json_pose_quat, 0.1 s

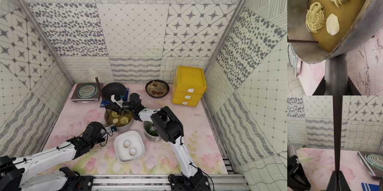R 378 163 168, -7 100 5, 100 7 5, 6. L 280 203 57, 72 -1 -70, -66 -33 -67, 30. Camera -46 -58 800, 63 -1 -78, 0 -100 1
{"right": {"position": [0.378, 0.163, 0.168], "rotation": [0.517, -0.457, -0.517, -0.506], "gripper": 0.006}, "left": {"position": [0.280, 0.203, 0.057], "rotation": [0.219, -0.750, 0.535, -0.320], "gripper": 0.030}}

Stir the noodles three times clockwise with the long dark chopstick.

{"right": {"position": [0.419, 0.137, 0.168], "rotation": [0.496, -0.467, -0.504, -0.530], "gripper": 0.000}, "left": {"position": [0.279, 0.203, 0.055], "rotation": [0.217, -0.754, 0.535, -0.314], "gripper": 0.000}}
